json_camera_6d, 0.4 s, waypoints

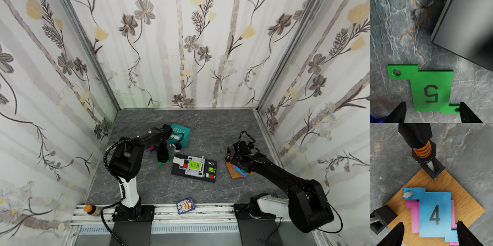R 333 240 895, 21 28 94, 85 42 -32, 67. L -135 212 954, -1 65 76, 25 74 -63, 69. Camera 908, 0 -63 -78
{"right": {"position": [0.333, 0.240, 0.895], "rotation": [0.486, -0.861, 0.151, 0.848, 0.423, -0.320], "gripper": 0.067}, "left": {"position": [-0.135, 0.212, 0.954], "rotation": [0.968, -0.186, 0.166, 0.249, 0.738, -0.627], "gripper": 0.069}}

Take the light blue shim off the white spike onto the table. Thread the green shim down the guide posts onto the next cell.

{"right": {"position": [0.334, 0.262, 0.910], "rotation": [0.480, -0.860, 0.174, 0.852, 0.410, -0.325], "gripper": 0.068}, "left": {"position": [-0.132, 0.218, 0.967], "rotation": [0.970, -0.192, 0.146, 0.241, 0.743, -0.625], "gripper": 0.070}}
